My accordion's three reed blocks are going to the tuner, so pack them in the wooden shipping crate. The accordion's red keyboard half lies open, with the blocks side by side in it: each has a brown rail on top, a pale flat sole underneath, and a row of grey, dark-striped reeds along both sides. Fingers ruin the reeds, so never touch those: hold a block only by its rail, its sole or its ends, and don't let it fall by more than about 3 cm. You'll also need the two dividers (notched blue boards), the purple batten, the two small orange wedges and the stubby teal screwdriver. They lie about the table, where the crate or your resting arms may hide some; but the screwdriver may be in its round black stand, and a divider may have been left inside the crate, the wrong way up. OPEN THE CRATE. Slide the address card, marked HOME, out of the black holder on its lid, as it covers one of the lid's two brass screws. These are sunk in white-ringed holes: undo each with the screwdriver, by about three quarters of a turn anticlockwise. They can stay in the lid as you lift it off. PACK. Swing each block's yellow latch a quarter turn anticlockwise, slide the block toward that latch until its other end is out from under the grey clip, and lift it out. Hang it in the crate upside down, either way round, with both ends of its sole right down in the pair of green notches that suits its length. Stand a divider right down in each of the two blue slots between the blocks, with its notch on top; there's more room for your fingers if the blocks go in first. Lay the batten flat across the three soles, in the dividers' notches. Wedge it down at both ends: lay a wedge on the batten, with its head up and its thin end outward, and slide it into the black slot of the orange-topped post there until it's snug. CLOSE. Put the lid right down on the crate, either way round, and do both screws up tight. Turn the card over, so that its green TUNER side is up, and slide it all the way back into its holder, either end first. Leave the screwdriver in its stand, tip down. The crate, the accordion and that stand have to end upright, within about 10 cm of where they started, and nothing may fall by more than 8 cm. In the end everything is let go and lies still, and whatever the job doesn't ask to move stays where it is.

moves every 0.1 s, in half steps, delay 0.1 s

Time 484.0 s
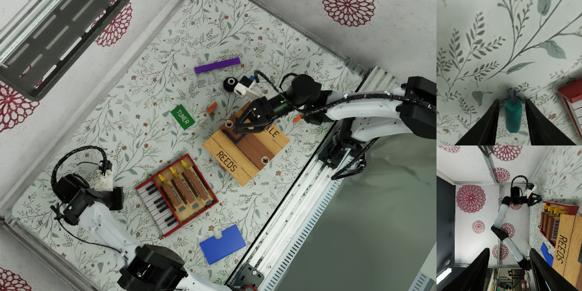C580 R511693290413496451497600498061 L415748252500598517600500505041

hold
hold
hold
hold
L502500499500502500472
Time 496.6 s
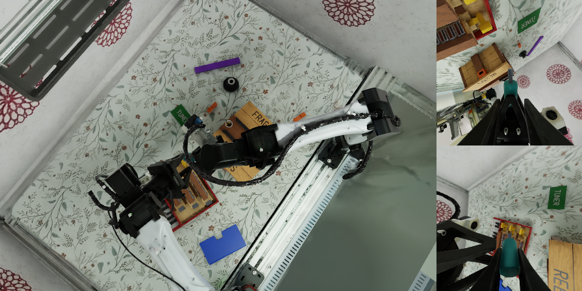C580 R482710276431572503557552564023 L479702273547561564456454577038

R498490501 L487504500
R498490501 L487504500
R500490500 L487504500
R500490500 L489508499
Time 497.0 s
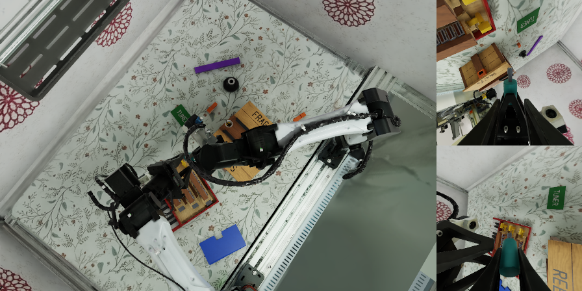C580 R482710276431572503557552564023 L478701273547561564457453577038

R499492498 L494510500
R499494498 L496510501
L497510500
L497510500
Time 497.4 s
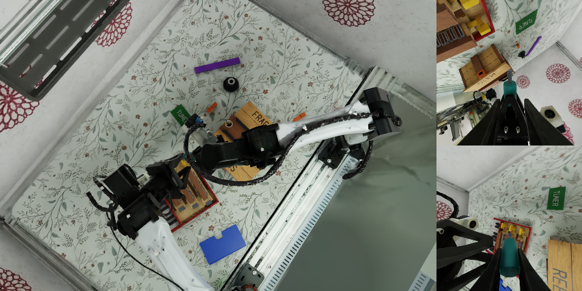C580 R482709276431572503557552564023 L478701273546561564457452576038

L498508501
L498508501
L498506501
L500506500
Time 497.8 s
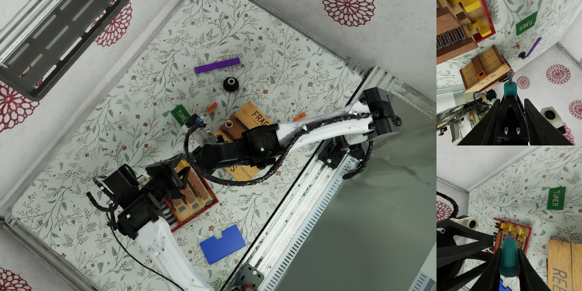C580 R482709276431572503557552563023 L477702273545562564457452577038

L500506500
hold
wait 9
R508494509496506495490
R514492517492514488490
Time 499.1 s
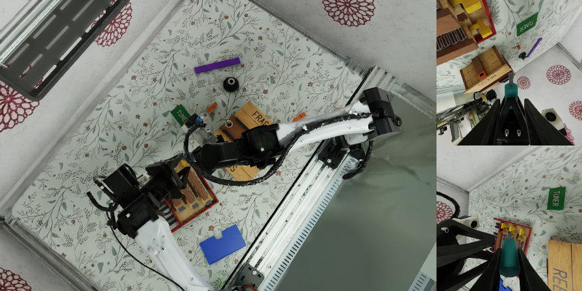C580 R482709276430572503557552563023 L477702273546562564457453577038

R529490531487524479490
R541494539484530472490
R553510549482536463490 L500506500497508505500
R560522554482538457490 L500514503496514511500
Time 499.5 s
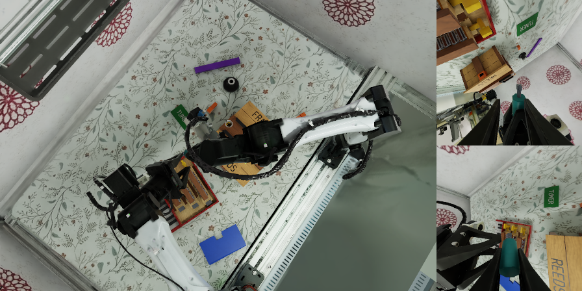C580 R483702278433574505564554554023 L477702273546562564457453577038

R564534550479538454490 L498522504494524521500
R566546546478538450490 L500524503492532531500
R567558545476536447490 L500524500492538536500
R568560542476536447490 L506526498490544538500
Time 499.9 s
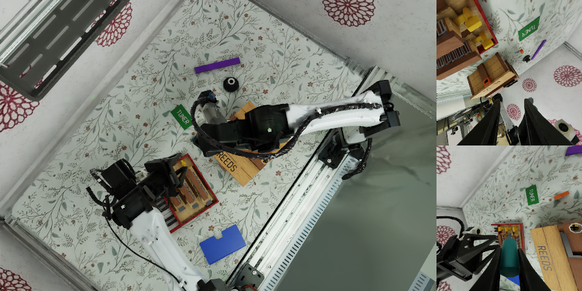C580 R489698286443582509579551535023 L475707274546568558468452582038

R569560541476536447490 L506530495489546536500
R571558539476538447490 L506534492486546536500
R571558537474538448490 L505534490486546536495
R574560537473538447490 L505532488486546539495
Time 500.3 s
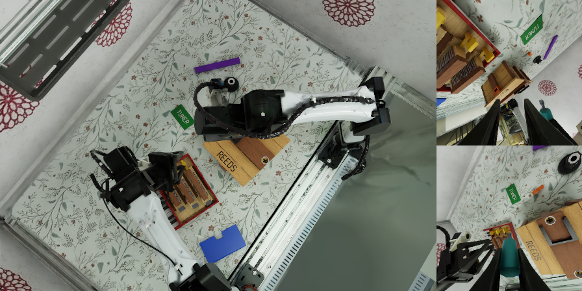C580 R495699293459591509591540514023 L474712275544577545494452588037

R575562536473536447490 L504532489486546539495
R574562534473536447490 L501530489486544539500
R572568528473534447490 L498532491486544539500
R569572525473532447490 L496532493486544539500
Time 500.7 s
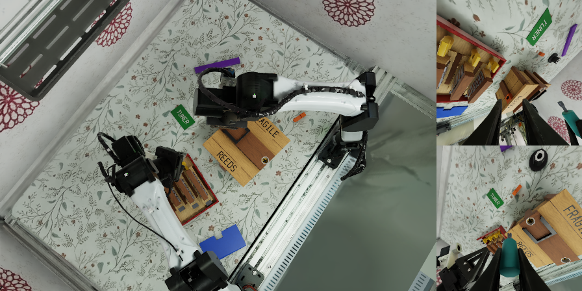C580 R502702300474596505596526493023 L474717276538587532521458588032

R557574511479524454490 L496532493486546539500
R547572499485514461490 L495530494486546539500
R539558490488506468490 L493530492486546539500
R536552490490504469490 L492530494486544539500
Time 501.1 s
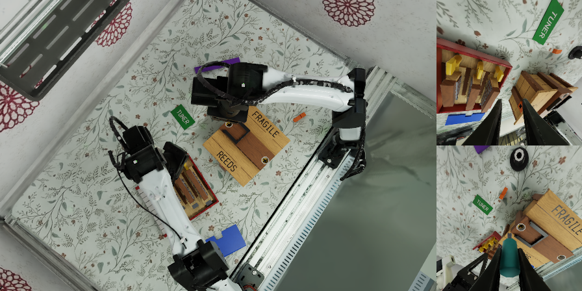C580 R505706303484599501597516481024 L474722276528594520546468583032

R536548490491502471490 L489528493486544539500
R536546490492502472490 L489526496487542537500
R535544491491502474490 L487516498492532531500
R535542491491502474490 L487512500492528528500
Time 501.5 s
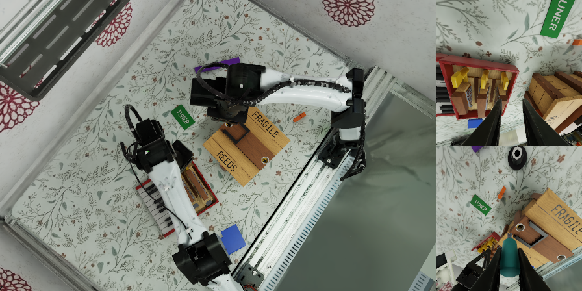C580 R505707303486599501597514480024 L474727276516598510566482573032

R530538492493502477490 L489514499492526525500
R523526496496502483490 L492518499492526525500
R516510500498502491490 L494516500491522521500
R508500501 L496518498491522521500
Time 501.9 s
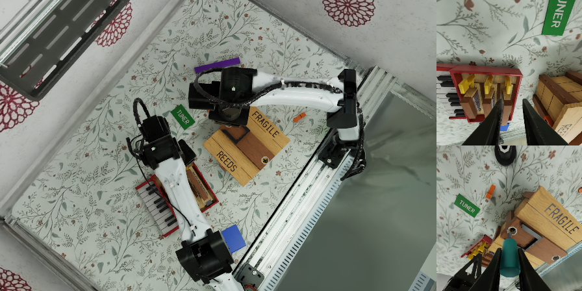C580 R509712301496600498598503479024 L473729276507599507575490565032

R504498502 L493518498491522521500
R501498502 L495514497493518516500
R500496503 L496510495493512511500
R500496503 L497506497494508508500
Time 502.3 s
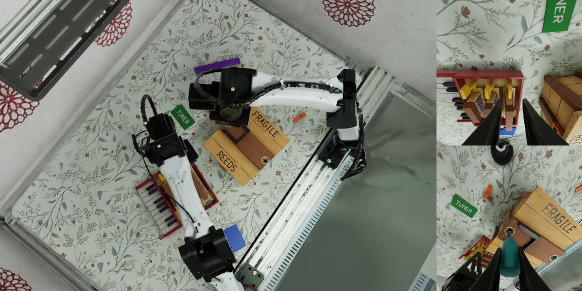C580 R510713301498600497598502479024 L472731277501600505581496559032

R500496503 L499504496495504507500
R498496501 L499504496495504507500
L500502497497504505500
L502502496495504504500
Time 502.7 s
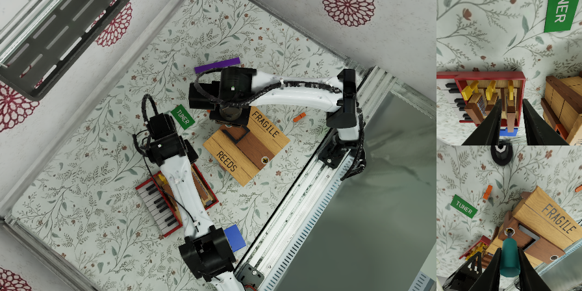C580 R510713301498600497598502479024 L472731277500600504582498557032

L502502496
L502502496
hold
hold
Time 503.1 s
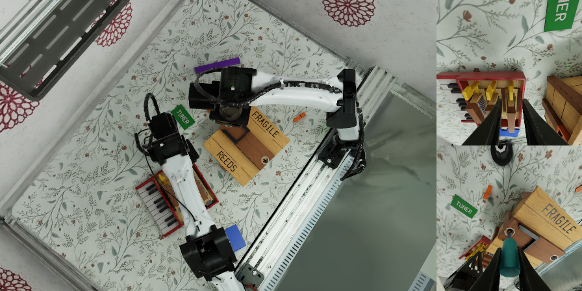C580 R510713301498600497598502479024 L472731277498600503583500556032

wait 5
R498500501 L500506500
R500502503 L500512500
R500506503 L500518500
R501508504 L498522501
R500508506 L498522504
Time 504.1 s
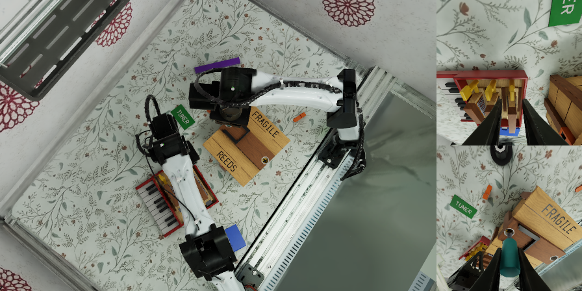C580 R510713301498600497598501478024 L472733275499600501583501556032

R498506504 L497520508
R495506504 L497520508
R497506503 L497518508
R497506503 L497514505
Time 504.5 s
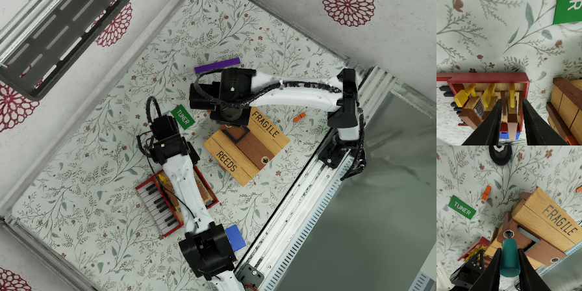C580 R510714302498600497598501478024 L472736276499600501583500556032

R497506503500502503490 L497508505
R497504503500504503490 L497502508
R497502503500506503490 L497502505
R498504501500508503490 L497500505
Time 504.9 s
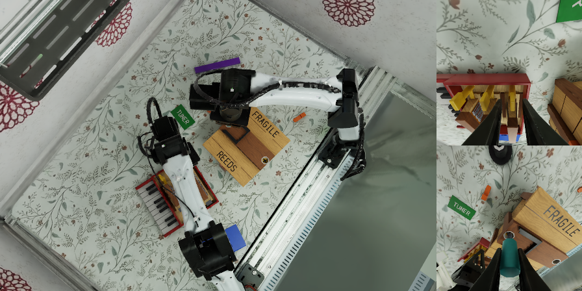C580 R510715302498600497597501478024 L472737275499600501583501556032

R500504503500508503490 L497500505
R498504501501500502490 L498500504
R497502503501492502490
R497504503500486500490
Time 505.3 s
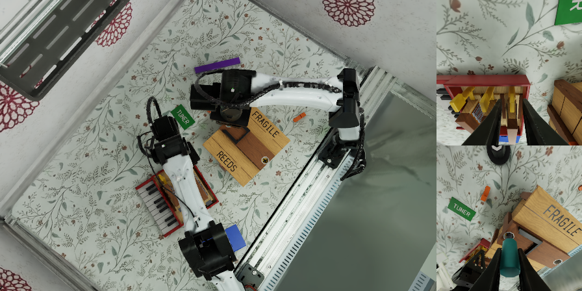C580 R510716302497600497597502476024 L472737276498600502583500556032

R497504503500482500490
R497506503501490502490
R497508503500502500490
R497508503
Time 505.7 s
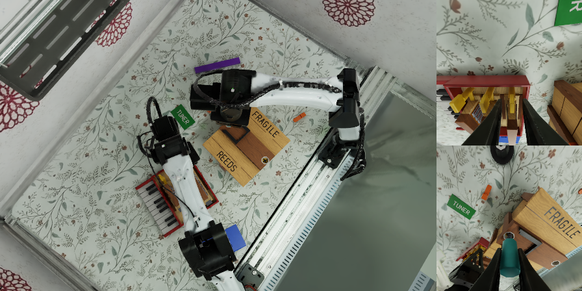C580 R510716302497600497598502480024 L472738276498600502583500556032

R497508503
R497508503
R497508503
R497508503
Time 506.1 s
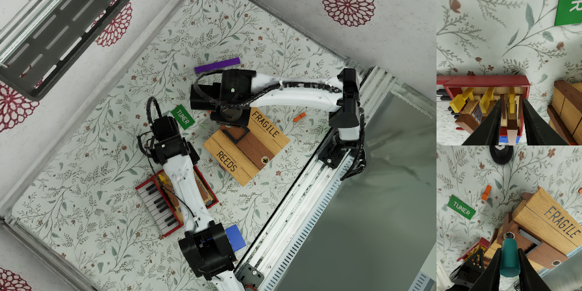C580 R510716302497600497598502479024 L472738276498600502583500556032

R498506501
R500506500
R500504500
hold
